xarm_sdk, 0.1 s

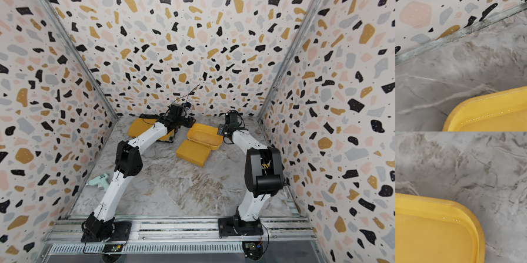R 489 -289 133, 67 -1 -74, -20 -96 -18, 52. L 581 -82 144, 64 -55 -54, -57 -81 14, 52. Camera -62 -91 791, 64 -3 -77, -3 -100 2
right.set_servo_cartesian([488.8, -288.5, 133.3, -166.5, -40.6, -20.6])
right.set_gripper_position(462)
left.set_servo_cartesian([580.7, -81.9, 144.2, 165.1, -56.1, -22.9])
left.set_gripper_position(465)

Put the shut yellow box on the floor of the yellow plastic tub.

right.set_servo_cartesian([493.3, -283.8, 133.4, -165.6, -40.4, -20.2])
right.set_gripper_position(463)
left.set_servo_cartesian([580.8, -82.8, 131.8, 165.0, -54.9, -22.4])
left.set_gripper_position(469)
